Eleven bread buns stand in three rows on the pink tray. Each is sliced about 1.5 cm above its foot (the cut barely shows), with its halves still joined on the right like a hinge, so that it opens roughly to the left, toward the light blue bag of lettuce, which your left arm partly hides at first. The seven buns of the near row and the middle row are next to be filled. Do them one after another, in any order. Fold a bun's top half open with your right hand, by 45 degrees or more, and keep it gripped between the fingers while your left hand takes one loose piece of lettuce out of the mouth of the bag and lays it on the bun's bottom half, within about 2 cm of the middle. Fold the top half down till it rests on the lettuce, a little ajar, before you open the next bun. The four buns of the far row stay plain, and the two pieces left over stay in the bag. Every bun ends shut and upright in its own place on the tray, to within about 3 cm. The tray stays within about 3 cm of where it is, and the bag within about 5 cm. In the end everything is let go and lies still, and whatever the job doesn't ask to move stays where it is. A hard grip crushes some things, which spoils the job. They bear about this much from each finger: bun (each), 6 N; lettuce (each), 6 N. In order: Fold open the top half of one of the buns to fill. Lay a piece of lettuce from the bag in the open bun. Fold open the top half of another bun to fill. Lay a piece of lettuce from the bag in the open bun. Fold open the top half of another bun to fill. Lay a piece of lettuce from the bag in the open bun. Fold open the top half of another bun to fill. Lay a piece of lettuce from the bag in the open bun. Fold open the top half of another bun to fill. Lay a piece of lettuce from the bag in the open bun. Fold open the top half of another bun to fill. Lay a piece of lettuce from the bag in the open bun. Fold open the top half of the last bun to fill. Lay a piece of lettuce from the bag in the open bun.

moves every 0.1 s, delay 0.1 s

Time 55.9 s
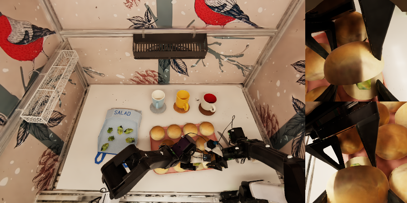C553 R563711319423564499516521597070 L556715321565575512488525404061

L498503500
L496502498
L494499497
R502503500498502496500 L488493495499501501500
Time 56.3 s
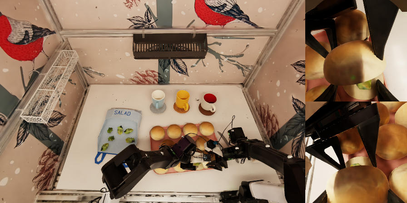C553 R563711319423564499516521597070 L556716322564576513489525404061

R505506501496503491500 L482488493
R505507501497504486500 L473480491498501503500
R503506501497504482500 L469472489499502503500
R502504503499503478500 L466465493499501503500
